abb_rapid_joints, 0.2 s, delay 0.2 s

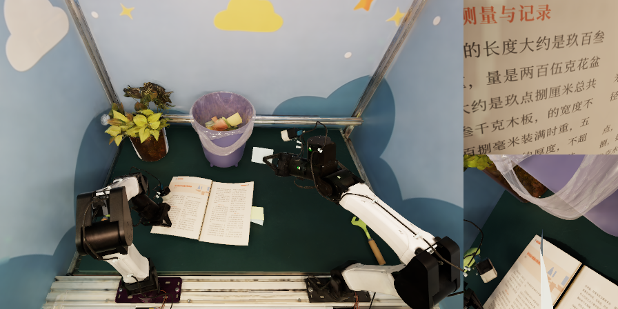R joints 25 73 60 -12 -28 28, 328 -67 277, 54 76 -38, 49 -64 -59, 1. L joints 14 95 49 -58 27 23, 214 278 26, -11 -49 -87, -10 -86 50, 0. Camera -146 73 872, 64 -3 -77, -1 -100 4
T_ROB_R: MoveAbsJ [24.9,73.2,60.4,-12.5,-27.7,27.6], vmax, fine, tool0;
T_ROB_R: g_MoveTo 0.6;
T_ROB_L: MoveAbsJ [13.8,94.9,49.2,-57.6,27.2,23.2], vmax, fine, tool0;
T_ROB_L: g_MoveTo 0.0;

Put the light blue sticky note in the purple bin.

T_ROB_R: MoveAbsJ [33.1,80.5,71.6,-3.8,-2.4,3.9], vmax, fine, tool0;
T_ROB_R: g_MoveTo 0.0;
T_ROB_L: MoveAbsJ [13.1,95.1,47.5,-53.8,28.0,22.3], vmax, fine, tool0;
